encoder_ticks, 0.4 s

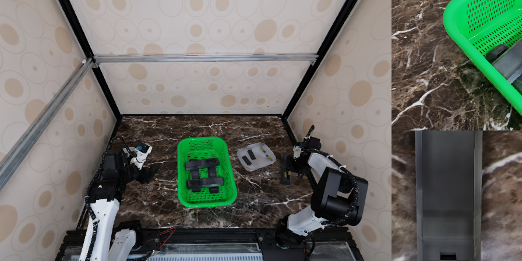R joints -24 89 53 -34 -2 -5, 307 -437 68, 32 -11 -94, -32 -95 0, 10. L joints 6 45 44 -41 31 26, 247 244 225, 69 -45 -57, -55 -83 -1, 74. Camera -129 65 881, 65 -1 -76, -1 -100 1
1772,3063,2656,1664,2030,1988,10,2118,2556,2545,1581,2402,2344,74

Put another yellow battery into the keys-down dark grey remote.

1774,3113,2659,1673,2035,1988,0,2118,2556,2545,1581,2402,2344,74
